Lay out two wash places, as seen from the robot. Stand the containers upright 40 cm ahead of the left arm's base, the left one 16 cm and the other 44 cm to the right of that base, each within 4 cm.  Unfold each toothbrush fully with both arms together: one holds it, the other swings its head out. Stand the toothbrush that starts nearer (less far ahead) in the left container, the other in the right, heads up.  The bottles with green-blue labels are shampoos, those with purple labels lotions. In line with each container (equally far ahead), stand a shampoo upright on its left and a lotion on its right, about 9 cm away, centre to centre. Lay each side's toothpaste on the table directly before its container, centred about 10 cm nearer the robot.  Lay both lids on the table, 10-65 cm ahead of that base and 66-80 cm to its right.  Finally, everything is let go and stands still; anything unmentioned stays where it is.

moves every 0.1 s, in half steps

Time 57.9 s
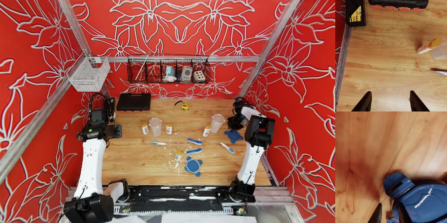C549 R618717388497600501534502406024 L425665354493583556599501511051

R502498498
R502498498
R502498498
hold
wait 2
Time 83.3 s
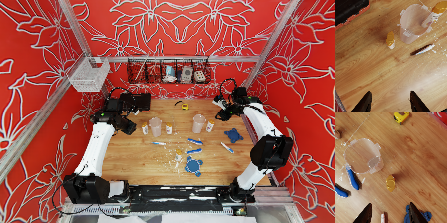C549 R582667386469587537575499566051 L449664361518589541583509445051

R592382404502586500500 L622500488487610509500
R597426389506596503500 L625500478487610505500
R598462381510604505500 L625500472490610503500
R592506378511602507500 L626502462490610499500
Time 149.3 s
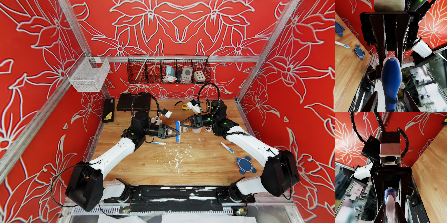C549 R515640350401508485500589546014 L515646338599506489501412453032

R500508500 L498508502494498503484
R500508500 L498508502494498503484
R500508500 L498506502494498501484
R500508500 L498504502496498502488
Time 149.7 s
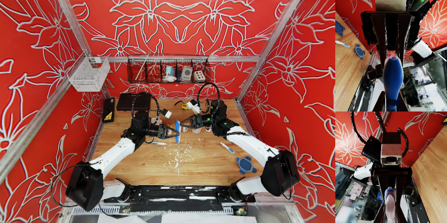C549 R515640350401508485500589546014 L514646338599507489501411454013

R500508500 L498504502496498502490
R500508500 L498504502496498502491
R502506498 L498502502498498500495
L498502502498498500495
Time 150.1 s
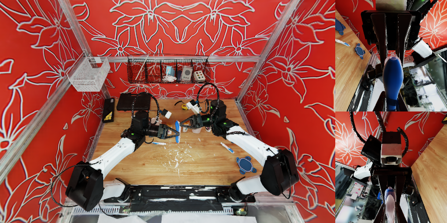C549 R515641350402508484500589545014 L514647338599507489502410456013

L498500502498498500495
hold
hold
hold
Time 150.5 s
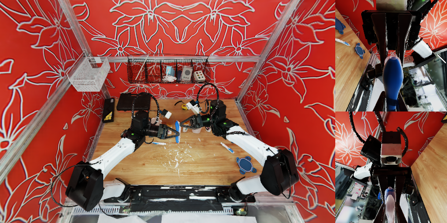C549 R515641350402508484500590544014 L514647338599507489502410457013

R509472509505518513505 L489468511506482484505
R516444520510534523500 L478438522511464469500
R527438535505554533500 L466428541506444456500
R536428548502568538500 L457418554503432448500
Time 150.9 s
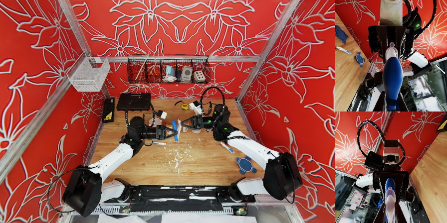C549 R517641351400502498501591543014 L512645341600498506501409459013

R541444556494578538500 L451434566495424447500
R542460560489582535500 L449452571487418450500
R541462558491586533500 L447460569486416454500
R545462557493588531500 L445466569486414456500
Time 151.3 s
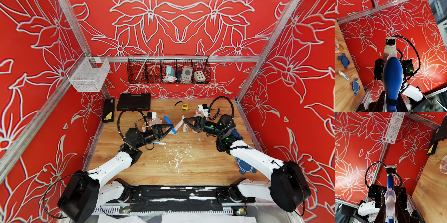C549 R521640356405492531503594535013 L506643349589482542497406466013

R549462557495594530500 L445480573484410462500
R555464556497598528500 L447496575479408466500
R551476555496600524500 L443498569479406470500
R547488555494600520500 L440500560479406472500
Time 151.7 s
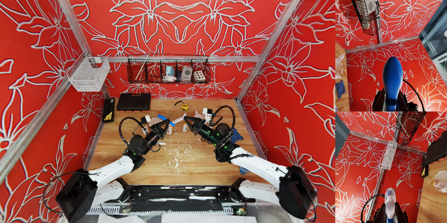C549 R522640360423488563507596527013 L501641357562475574494404473013

R548486549496600518500 L440500555478406474500
R550482543496602516500 L445496547478408474500
R551470537500604516500 L454486542478412476500
R549462531501602514500 L457478534480414476500
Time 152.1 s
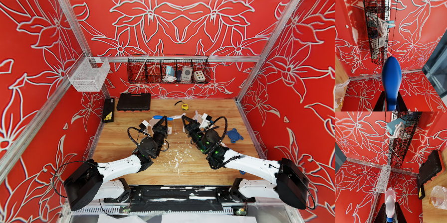C549 R520641362451488586511597520013 L496642364524480595491402482013

R542460524503594512500 L467476529482422480500
R536464520501586510500 L478480524483432484500
R525468514501564508500 L494480518489454491500
R511476509501540506500 L507482511492474497500
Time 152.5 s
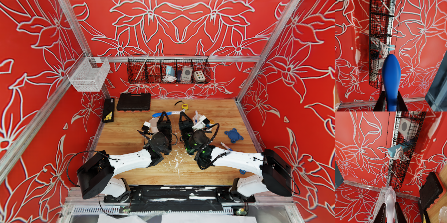C549 R519637365480485597513598517014 L495640368494485599487402485013

R512484501502524504500 L508486505496486502500
R512488499502516504500 L508490501498494504500
R512490497500512502500 L508494501498496504500
R510492497500512502500 L508494501
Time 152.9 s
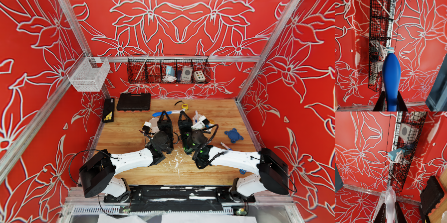C549 R519636365484485598513598517014 L495639369491486599487402485013

R510492497500512502500 L510494501
R510492497500512502500 L510494499
R510492497500510502500 L508496501
R506496499500506502500 L504498500
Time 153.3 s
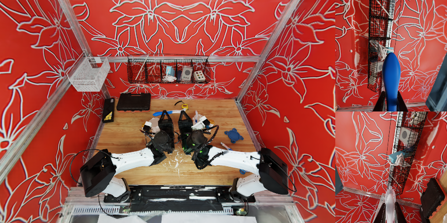C549 R520635365488485598513598517013 L496638368490486599487402485013

R504498498
hold
hold
hold
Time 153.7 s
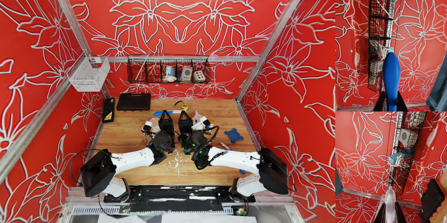C549 R520635364489485598513598517013 L496638368490486599488402485013

L500504500
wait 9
L500502500500500502537
L500504500500500502537
L502500500500502500521
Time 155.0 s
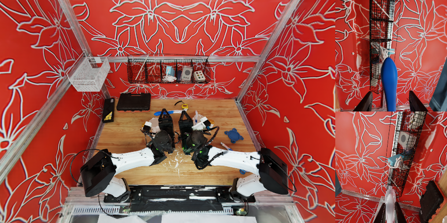C549 R521636365491485599514598516013 L495638368489487599490401486049

R494498499 L504498500
R494498499 L506498501
R494498499 L504498498502504496500
R480496520501492492500 L475492465505502492500
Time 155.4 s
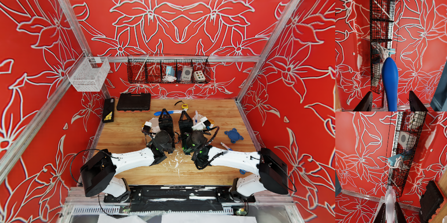C549 R521635365491485598514598516013 L495639368489488599491401487049

R468492543502488482500 L444490432507500491500
R434486560503478452500 L422492408505498488500
R407488565501470424500 L415488401505496486500
R388490555503464406500 L444470436502496502500
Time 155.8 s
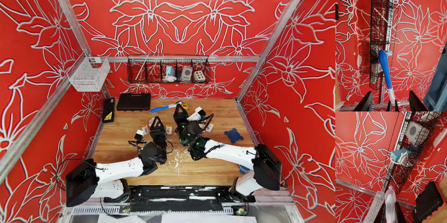C549 R513630374480486597531593520013 L486638355491486599487402485049

R383496545506460398500 L473460471496498520500
R388508535510458398500 L494434520488496557500
R394518532512458401500 L503414549481498589500
R401526529513456403500 L498434578473500612500
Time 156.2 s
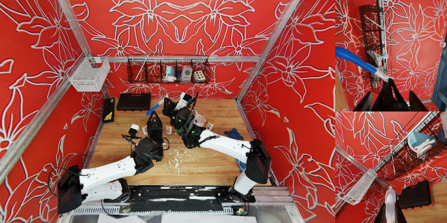C549 R497626381458494591563570534013 L482626357489487599508401488049

R405530527517454405500 L497476592464502627500
R434530514513466431500 L506520567466506601500
R462530502506478456500 L519538536473510568500
R482526496502488476500 L521532510484512537500
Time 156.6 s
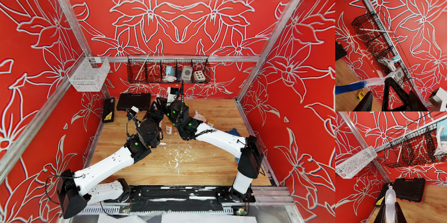C549 R488629384444505583575545548013 L480625367492497600549413502049

R490514499501494488500 L514510501494508518500
R492504499 L510500501497506510500
R492500499 L508498501499504506500
R492496499 L506496501
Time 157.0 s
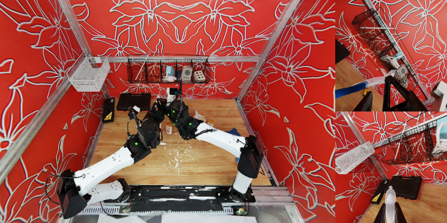C549 R489631385444508583577541548013 L480626367493499600554416503049

R492494497 L506494501
R494492497 L506494501
R494492495 L504496500
R494494495 L504498500
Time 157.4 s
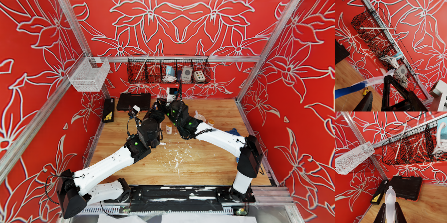C549 R489630385444508583577541548013 L480626367494499600554416502049

R494496495 L504500500
R496496496
R496496496 L504500500
R496496498
R496496498
R496498498
R496498498
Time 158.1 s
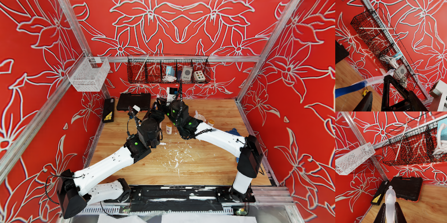C549 R489630385444507583577541549013 L480625367494498600554416502049

R496500498
R496500498
hold
R498500498
hold
R496500498
R498500498
R498500498 L469488489500504500500
R498500498 L434476478502508498500
L402486472497508508500
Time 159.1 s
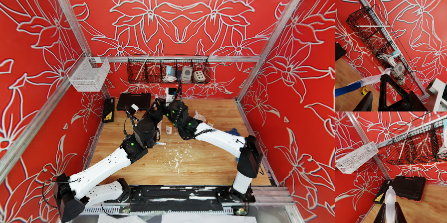C549 R486629383440506580574542552013 L478623366500498600554416498049

R509502507 L378502470492500515500
R520506518498510500500 L396548496474496544500
R522506520498510500500 L421592523457494568500
R498516518506494478500 L432616534446496583500
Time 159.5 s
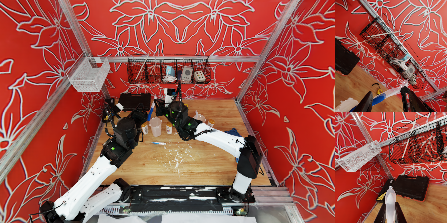C549 R485629382439506579574541553013 L462628366500508600569428506049

R474528520514480459500 L429612527441498587500
R448542517522460440500 L417592508444504581500
R433554510527446428500 L408574493447506573500
R437558504527446432500 L404574477443512567500
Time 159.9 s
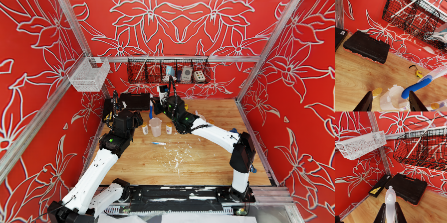C549 R479631387430512571572517568013 L451646370496540592591464519049

R447552503526450442500 L407586467436516562500
R472548499513468465500 L407590445431522554500
R490540499502486484500 L408590429427528545500
R502530496497496494500 L416574415431530531500
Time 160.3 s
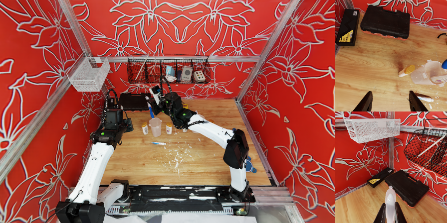C549 R474635389424518562563500578013 L437660363495570572598491516049

R502526498494500495500 L424562408436530522500
R502522498494500495500 L438530436458518516500
R502518498 L445506463481504512500
R502518496 L461490484495498514500
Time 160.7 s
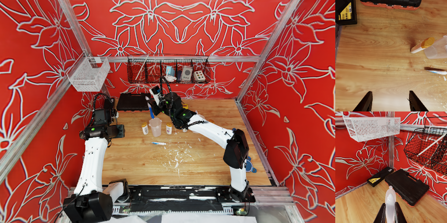C549 R474636389424519562563500578013 L429667355499584554600496508049

R502518496 L469484493501494514500
R502518498 L472482497503492514500
R502516498 L470484497505490513500
R502512498 L470484497505490513500
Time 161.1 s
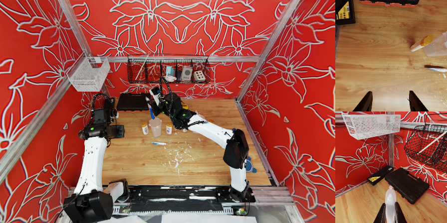C549 R474638389424521562563500578013 L429667355500584554600496506049

R502506498 L470484497505490513500
L472484499505490513500
L478486498505492513500
R502496500 L482490498503494510500
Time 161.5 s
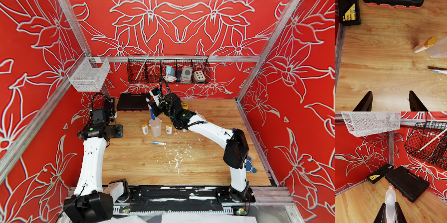C549 R474639389424522561563501578013 L427666354496584555600499508049

R502496500 L488494499503496506500
R502494500 L494498501
R502494500
R502494500
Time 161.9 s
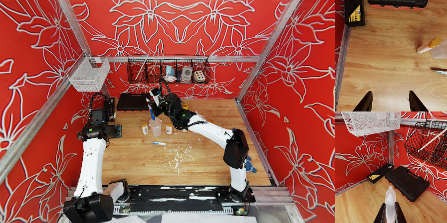C549 R474639389424522561563501578013 L426665354493583555599501510049

R502494500
R502494500
R500494500
R500494500
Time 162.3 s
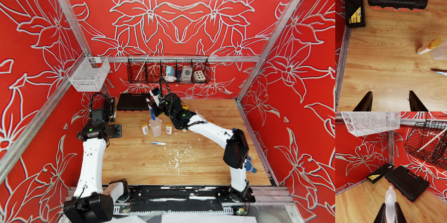C549 R474639389424522561563501578013 L426665355493583556599501510049

R500494500
R500494500 L502504498
R500494500 L502504498
R500494500 L502504498
R500494500 L500504498
R500494500 L500504498
R500494500 L500504498
R500494500
R500494500
R500494500
R500494500
R500512500
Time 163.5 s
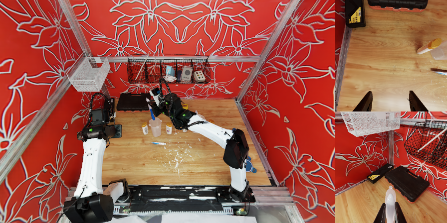C549 R474639389424522561563501578013 L426665355493583556599502510049

R500530502504500502500
R500560502506500505500
R500582502505500507500
R500590502505500507500
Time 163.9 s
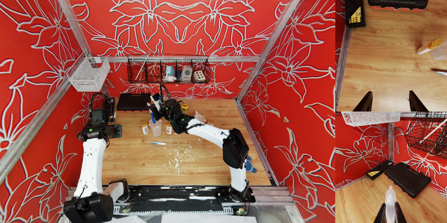C549 R475650389424522561563501578013 L426665355493583556599502510049

R498590504507500509500
R495596506507500507500
R493614505
R493616505500500498500
